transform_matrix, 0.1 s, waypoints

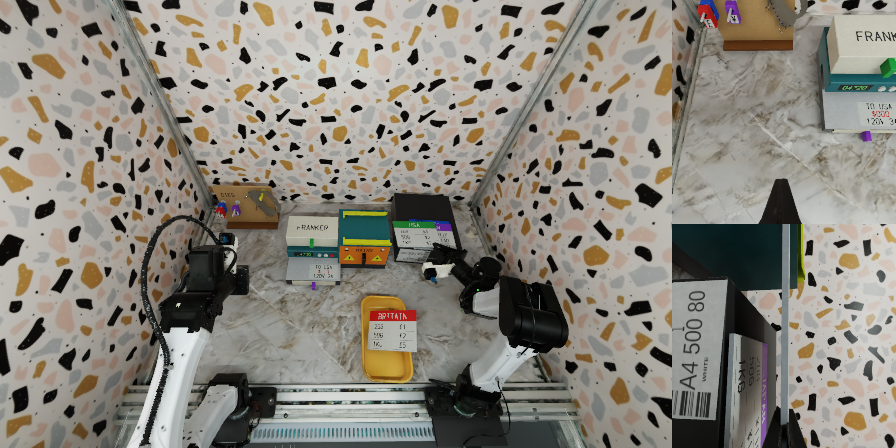R 426 -295 140, 87 48 -8, 10 -1 99, 4. L 268 305 248, 71 0 -71, 0 -100 0, 0. Camera -100 59 905, 63 -2 -78, -1 -100 2
right matrix: -0.480 0.101 0.871 0.426 0.875 -0.015 0.484 -0.295 0.062 0.995 -0.082 0.140; gripper: 0.004
left matrix: 0.706 0.000 0.708 0.268 0.001 -1.000 -0.002 0.305 0.708 0.002 -0.706 0.248; gripper: 0.000

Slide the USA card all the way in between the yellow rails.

right matrix: -0.475 0.003 0.880 0.432 0.880 -0.001 0.475 -0.293 0.003 1.000 -0.002 0.168; gripper: 0.000
left matrix: 0.706 -0.002 0.708 0.268 0.003 -1.000 -0.006 0.305 0.708 0.007 -0.706 0.248
